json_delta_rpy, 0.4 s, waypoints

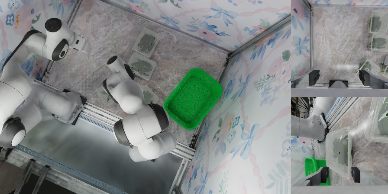R 265 -84 125, -25 -60 -76, 29 70 -65, 44. L 325 305 312, -3 -1 -100, 2 -100 1, 78. Camera 172 -194 1425, 5 3 -100, 41 -91 -1

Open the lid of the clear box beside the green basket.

{"right": {"position": {"x": 5.9, "y": 0.6, "z": -28.3}, "rotation": {"roll": -1.4, "pitch": 0.6, "yaw": 1.0}, "grip": 0.56}}
